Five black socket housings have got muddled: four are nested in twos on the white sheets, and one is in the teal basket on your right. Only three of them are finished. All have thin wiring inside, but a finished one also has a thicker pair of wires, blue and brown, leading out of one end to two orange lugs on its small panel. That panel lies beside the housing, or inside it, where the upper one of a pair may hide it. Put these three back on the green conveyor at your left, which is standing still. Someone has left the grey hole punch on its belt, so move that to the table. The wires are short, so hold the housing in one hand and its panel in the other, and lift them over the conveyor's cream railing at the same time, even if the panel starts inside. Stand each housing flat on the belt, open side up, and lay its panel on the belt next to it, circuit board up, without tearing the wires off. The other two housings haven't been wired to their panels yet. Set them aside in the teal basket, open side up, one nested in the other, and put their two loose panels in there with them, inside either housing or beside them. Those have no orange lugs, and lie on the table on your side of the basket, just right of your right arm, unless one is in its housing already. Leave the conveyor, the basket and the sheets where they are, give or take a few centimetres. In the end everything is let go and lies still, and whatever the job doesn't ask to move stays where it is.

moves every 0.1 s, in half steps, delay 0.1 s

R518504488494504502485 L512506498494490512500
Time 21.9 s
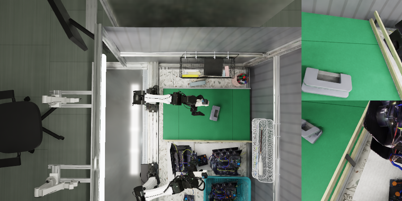C588 R579935152564556553540534415091 L587939246585542467479470407091

R535508473488506504485 L526512496490480524500
R549512459482510508477 L536516495487470532500
R555508453478510508484 L538508493485464534500
R551508449476508508478 L534508497487458534500
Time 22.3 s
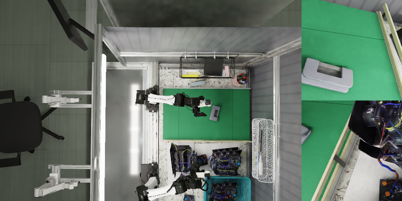C588 R586938148563562546535531411061 L591943244580553473493464407091

R549512447474506508486 L532512499487456536500
R549518443474506510483 L530518499489454536500
R547520443474506512489 L528522499489452536500
R549518443474506512489 L526524500491452536500
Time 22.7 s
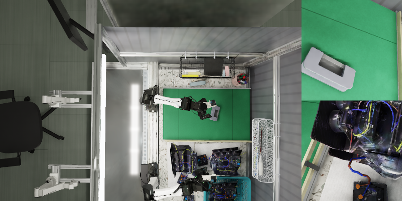C588 R595941139562569536529523407038 L597945241574566485518460410091

R547518441472506513494 L526524498491452536500
R547520441472506513500 L524526500491450536500
R547522439472506513500 L520528498491450538500
R547524439472508515500 L516532498491450538500
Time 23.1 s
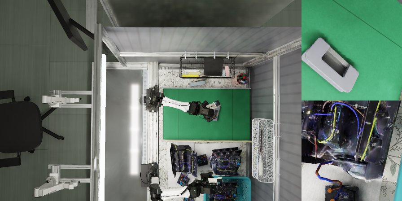C588 R604944131560576525523513404032 L603949239563577495543460419091

R547526439474508514500 L514534496493450538500
R545528443474508514500 L510538496493450538500
R545532443472508517500 L508538494493450540500
R545536447472506517500 L504542494493450540500
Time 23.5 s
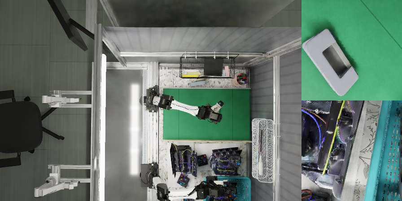C588 R614948122556582512518503402032 L609953236549587503566465434091

R545538449472506517500 L502542494495450540500
R525530462480506514500 L488536500499464532500
R521530466480506512500 L480536502499466530500
R519526470482504512500 L474534504501468530500
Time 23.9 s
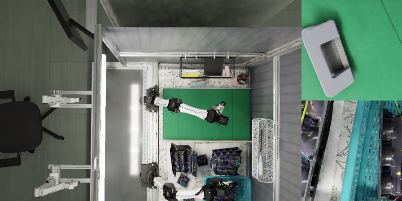C588 R620953117551586502515494401032 L612958234536593507582473449091

R525526472482504510500 L486530500498470526500
R518524478486504510500 L484528500500478522500
R510524478488504510500 L476530502502480524500
R508518480490502508500 L476526502502482522500
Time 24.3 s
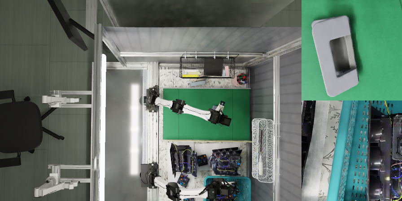C588 R625957114549587495513487402032 L613961234527596510590478461091

R512516482490502508500 L480524500500484518500
R510518482490502508500 L476528500502486520500
R510520482490502508500 L478526498500486520500
R506522482490502508500 L482524498500488518500
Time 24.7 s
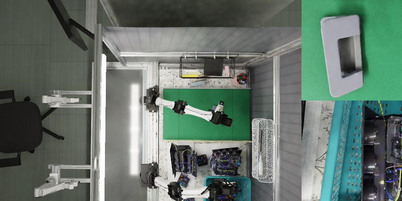C588 R627958112548588492512484402032 L613963234523597511593482468091

R508520484490502508500 L480526498500488518500
R504516486492502508500 L476522500502490518500
R502512490494500506500 L478516500502494514500
R496510492496500506500 L478514500502496512500
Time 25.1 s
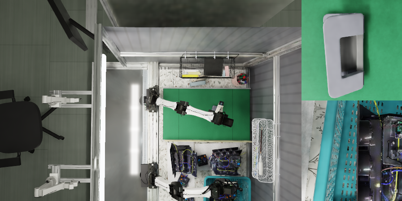C588 R628959111547588489511482402032 L613964234520597511595484472091

R496508492496500506500 L478514500502498512500
R496508492496500506500 L478512500502500512500
R496508494496500506500 L480510500502500510500
R498508494 L484510500502500508500
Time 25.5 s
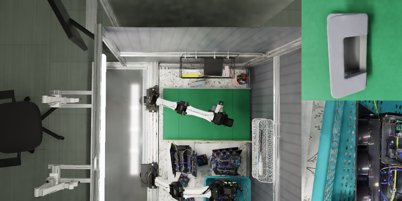C588 R628960111546588489511481402032 L612965234518598511595486472091

R498508496 L488508498502500506500
R498504498 L492506500
L496502500
hold
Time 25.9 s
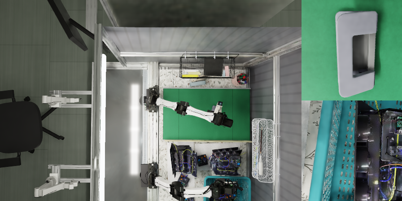C588 R627961110544589488512481403032 L610966234515598512595489472091

hold
hold
hold
hold
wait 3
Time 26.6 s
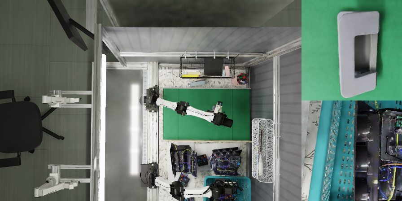C588 R627961110544589488512481403032 L610966234514598512595489472091

hold
hold
hold
hold
hold
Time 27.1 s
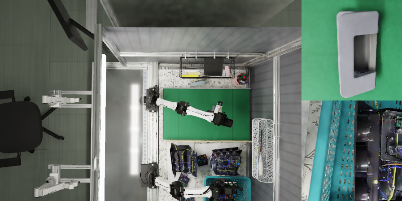C588 R628961110544589487511481403032 L611967233515598512596489473091

hold
R520512496502500496500 L508526492504498500500
R540526489502500494500 L516552484508498500500
R556542487502498492500 L522578478514496500500
R562554487502498490500 L526594476516496500500
R560552491504496490500 L528590481516496498500
R546532497504496490500 L524560492512496496500
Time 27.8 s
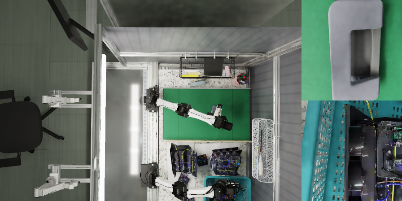C588 R635968106546588486510480403032 L613979229512598518596493472091

R534530501504496492500 L518548502510496498500
R524528504504496492500 L512542506508496500500
R520534504502496494500 L510542506508498502500
R512546502 L506542504508498502500
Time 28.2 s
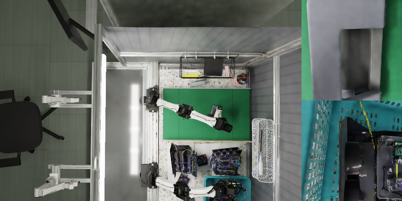C588 R639971106550586487510480403032 L615986228512597520596494473091

R506546502 L504536506508498502500
R504544504 L504526504506498502500
R502540504 L502524506506500502500
R502540504 L500526506506500502500
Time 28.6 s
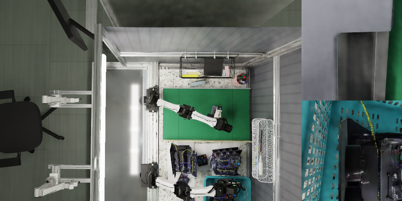C588 R640976105550586487510479403032 L615991228510597522596496474091

R500534504 L500516506
R500536504 L498518506504500502500
R498536504 L498518506
R498534504 L498518506
